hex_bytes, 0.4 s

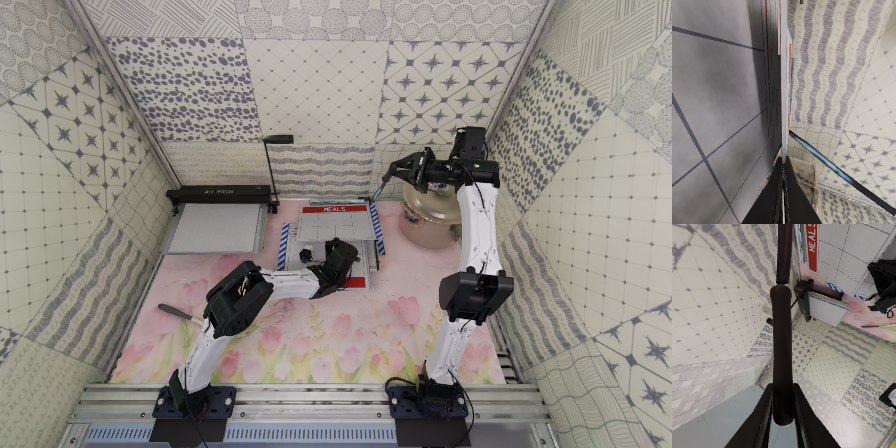R 165 490 596, -80 34 50, -28 52 -81, 22. L 11 785 573, 0 31 95, -4 -95 31, 2. Camera 888, 1 77 64, 100 -1 0

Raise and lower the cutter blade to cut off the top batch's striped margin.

800800800800800800CF67FF7F98007F2800804FEB
